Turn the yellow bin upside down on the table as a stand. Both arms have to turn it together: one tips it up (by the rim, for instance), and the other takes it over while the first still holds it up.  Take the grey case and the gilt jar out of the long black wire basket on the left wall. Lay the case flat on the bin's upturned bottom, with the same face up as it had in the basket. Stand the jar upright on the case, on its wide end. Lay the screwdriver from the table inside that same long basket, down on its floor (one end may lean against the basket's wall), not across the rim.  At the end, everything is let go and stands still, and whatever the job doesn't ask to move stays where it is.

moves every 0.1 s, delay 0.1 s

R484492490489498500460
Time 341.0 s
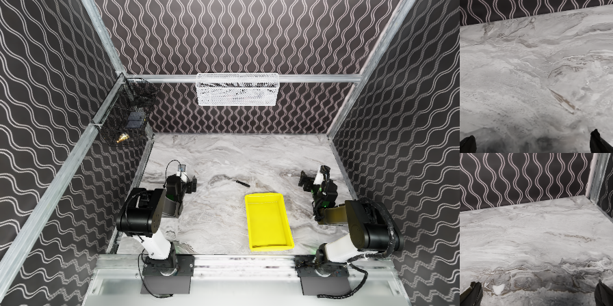C551 R599697375511526596599508487094 L442710381501544590599510494093

R468484480479497500460
R454474472471496499475
R454481468465497499495
R455512456454500497500
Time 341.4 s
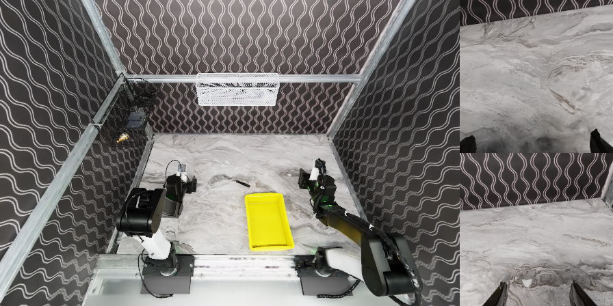C551 R583681372501536593600508496051 L442710381501544590599510494093

R455532445449501495500
R454533439451502494500
R457528440455503493500
R458524442460504493500
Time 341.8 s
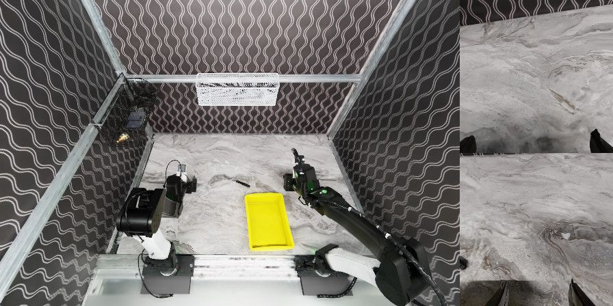C551 R564685361495569572600505502051 L442710381501544590599510494093

R458520444464504494500
R458516446467505494500
R456513448468504495500
R452511448468503496500
